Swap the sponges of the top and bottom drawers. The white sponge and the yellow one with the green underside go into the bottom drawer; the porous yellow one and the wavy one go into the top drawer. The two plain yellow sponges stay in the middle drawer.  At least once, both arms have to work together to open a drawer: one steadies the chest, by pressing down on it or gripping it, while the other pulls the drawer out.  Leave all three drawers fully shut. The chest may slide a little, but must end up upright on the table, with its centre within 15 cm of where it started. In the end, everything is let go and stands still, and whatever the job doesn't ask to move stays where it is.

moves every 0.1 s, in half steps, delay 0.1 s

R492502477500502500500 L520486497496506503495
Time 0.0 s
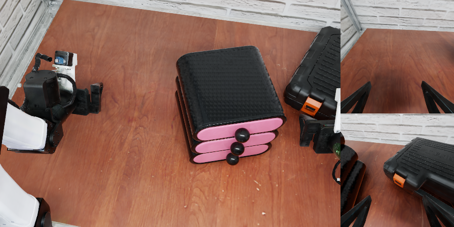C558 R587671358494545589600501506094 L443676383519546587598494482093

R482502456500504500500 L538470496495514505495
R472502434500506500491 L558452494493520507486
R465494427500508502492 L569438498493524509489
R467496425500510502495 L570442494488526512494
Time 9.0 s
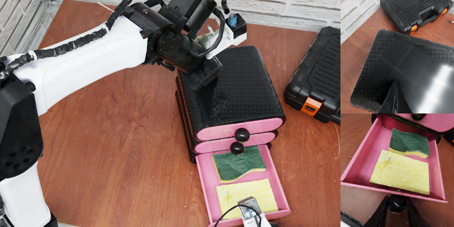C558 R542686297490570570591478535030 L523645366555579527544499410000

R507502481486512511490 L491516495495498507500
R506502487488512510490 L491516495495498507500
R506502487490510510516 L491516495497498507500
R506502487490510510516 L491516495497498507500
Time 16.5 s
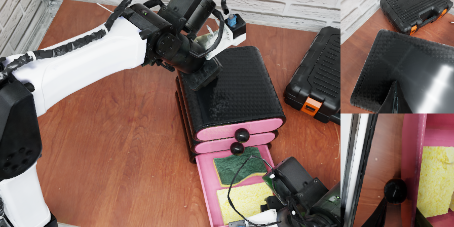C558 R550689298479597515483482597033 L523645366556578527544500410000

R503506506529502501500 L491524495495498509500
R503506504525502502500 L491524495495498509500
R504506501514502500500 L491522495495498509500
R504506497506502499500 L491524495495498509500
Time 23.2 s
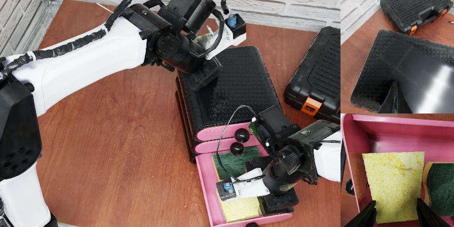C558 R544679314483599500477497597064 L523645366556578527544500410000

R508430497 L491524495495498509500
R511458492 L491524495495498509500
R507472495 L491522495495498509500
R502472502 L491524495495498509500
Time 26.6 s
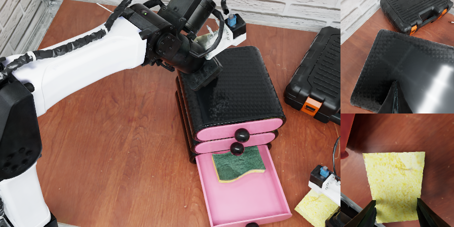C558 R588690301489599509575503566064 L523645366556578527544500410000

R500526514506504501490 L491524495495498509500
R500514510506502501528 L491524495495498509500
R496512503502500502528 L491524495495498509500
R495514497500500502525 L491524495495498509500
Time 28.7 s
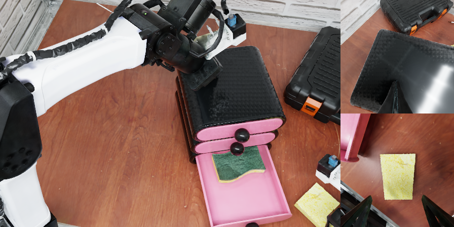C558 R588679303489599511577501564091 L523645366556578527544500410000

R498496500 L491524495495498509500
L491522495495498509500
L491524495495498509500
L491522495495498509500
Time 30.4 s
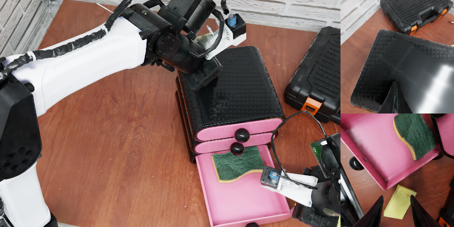C558 R560672309485594530529475592043 L523645366556578527544500410000

R430490563539464489482 L491524495495498509500
R428494567541462491488 L491522495495498509500
R429500571543458491480 L491524495495498509500
R430504577543456491486 L491524495495498509500
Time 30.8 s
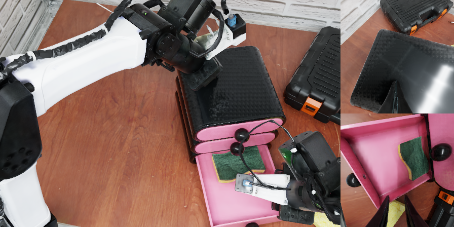C558 R549672314481590539509463592020 L523645366556578527544500410000

R439518584541458491480 L491524495495498509500
R448532588539458491487 L491524495495498509500
R463526569531470493500 L491522495495498509500
R475528567526480496500 L491522495495498509500
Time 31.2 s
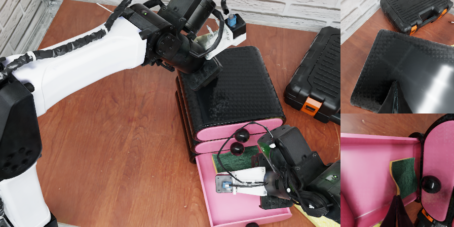C558 R541677324477586545489451587000 L523645366556578527544500410000

R482528570520488501500 L491522495495498509500
R489524555514494502500 L491524495495498509500
R490514536511494502500 L491524495495498509500
R487496520513494502500 L491522495495498509500
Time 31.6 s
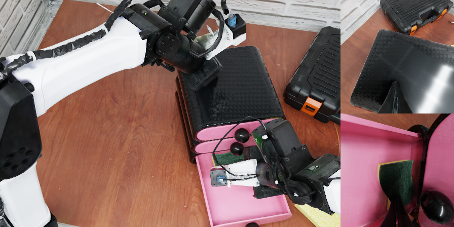C558 R541681331477585548486448584000 L523645366556578527544500410000

R488496514511496502500 L491522495495498509500
R490508512508496501500 L491524495495498509500
R494520513506498501500 L491524495495498509500
R497532509 L491522495495498509500
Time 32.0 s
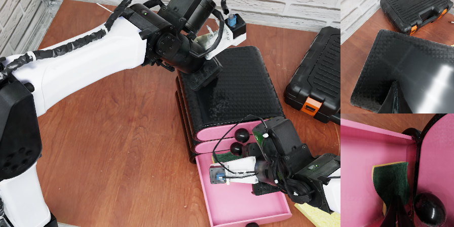C558 R539681333475583550486445583000 L523645366556578527544500410000

R501540504 L491522495495498509500
R500530500 L491522495495498509500
R498520500 L491524495495498509500
R503514483 L491524495495498509500
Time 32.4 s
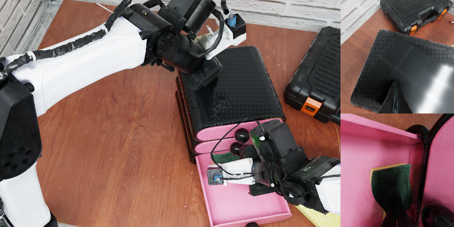C558 R539684334474582551486444582000 L523645366556578527544500410000

R508516466 L491522495495498509500
R514516451 L491524495495498509500
R516514440 L491524495495498509500
R518516438 L491524495495498509500
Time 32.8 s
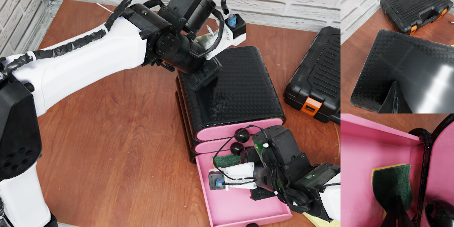C558 R539684330472580552485442581000 L523645366556578527544500410000

R520518438497504494500 L491522495495498509500
R524520437495506493500 L491524495495498509500
R526520439495506493500 L491524495495498509500
R528520440495506493500 L491524495495498509500
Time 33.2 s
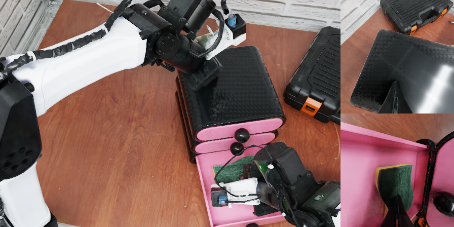C558 R539683322471580553485442580000 L523645366556578527544500410000

R528522440495506493500 L491524495495498509500
R527516455494506491500 L491524495495498509500
R524510472494508491500 L491524495495498509500
R522502486497508492500 L491524495495498509500
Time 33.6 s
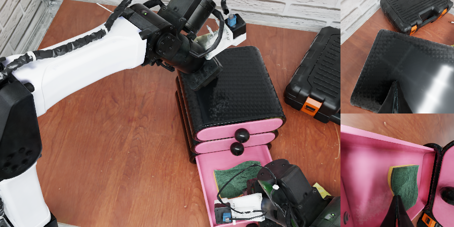C558 R541683315471581551484443581000 L523645366556578527544500410000

R515494493499506494500 L491524495495498509500
R510474498497506496514 L491522495495498509500
R504458501493504495508 L491524495495498509500
R503462504479504494525 L491524495495498509500
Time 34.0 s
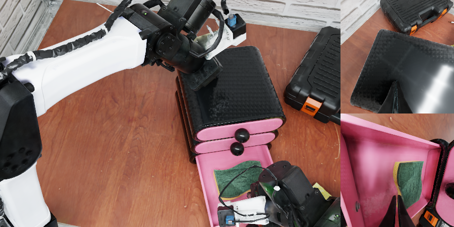C558 R542681314473583549484446583010 L523645366556578527544500410000

R506478497464504492518 L491524495495498509500
R512502488451504486535 L491524495495498509500
R512514476443500486523 L491522495495498509500
R509514470441496486535 L491522495495498509500
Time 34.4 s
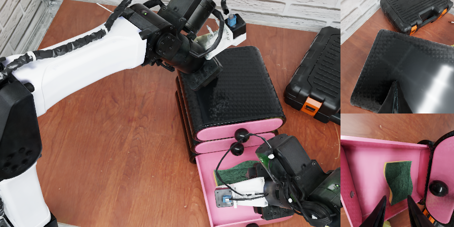C558 R541676317477591535485461591049 L523645366556578527544500410000

R509508470439496488523 L491524495495498509500
R509508468447494489524 L491524495495498509500
R508508466454494490512 L491522495495498509500
R508510466466494492507 L491524495495498509500
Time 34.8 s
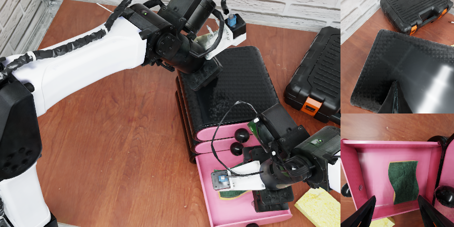C558 R541676317481597513485484598082 L523645366556578527544500410000

R509508470477496494500 L491524495495498509500
R508508476487496494500 L491524495495498509500
R507506483491496495500 L491522495495498509500
R506506487493496497500 L491524495495498509500
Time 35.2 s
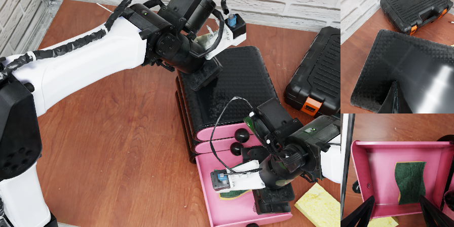C558 R542676314482598506484492598082 L523645366556578527544500410000

R504506489493498497500 L491524495495498509500
R505504491 L491524495495498509500
R503504493 L491522495495498509500
L491524495495498509500
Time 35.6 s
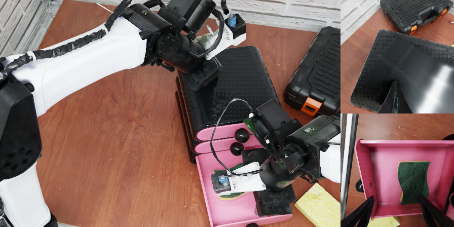C558 R542677313483599503483494598082 L523645366556578527544500410000

L491524495495498509500
L491522495495498509500
L491522495495498509500
L491522495495498509500
R497500507509498505491 L491522495495498509500
R494500513515498507491 L491522495495498509500
R490500524527496514475 L491524495495498509500
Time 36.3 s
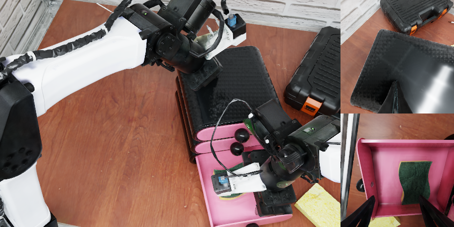C558 R542677313483598503482494598075 L523645366556578527544500410000

R489500530538494520480 L491524495495498509500
R484496539545494525470 L491524495495498509500
R482494548551492526480 L491524495495498509500
R477490555553494527469 L491522495495498509500
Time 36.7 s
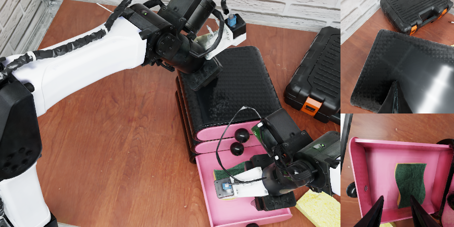C558 R541678315474595517480477595036 L523645366556578527544500410000

R475488557556494529479 L491522495495498509500
R473490570555494527473 L491522495495498509500
R474490582553494527484 L491522495495498509500
R475494590542496521500 L491524495495498509500
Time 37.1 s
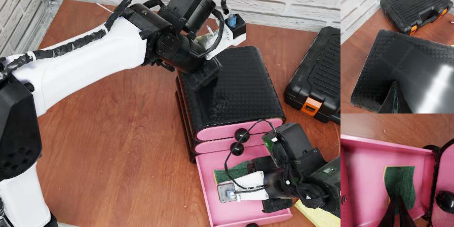C558 R539680321463586535481456588000 L523645366556578527544500410000

R477502589529498515500 L491524495495498509500
R481500564520498511500 L491522495495498509500
R483486543518498509500 L491522495495498509500
R485474531518498509500 L491522495495498509500
